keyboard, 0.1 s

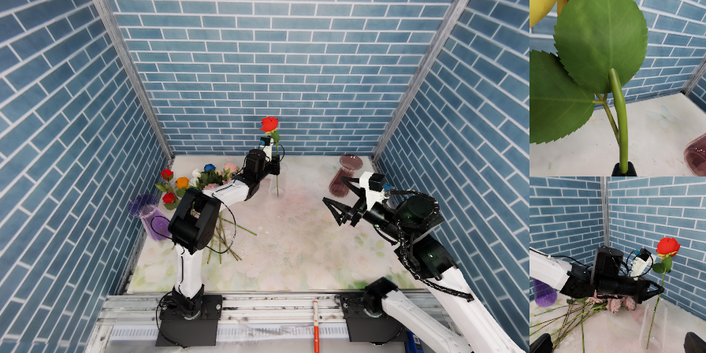R 206 477 360, -75 -1 66, 66 -1 75, 92. L 62 643 661, 53 22 82, 84 -28 -47, 1. Camera 876, 1 76 65, 100 -1 0

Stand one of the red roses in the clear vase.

L> f2 w1 x1
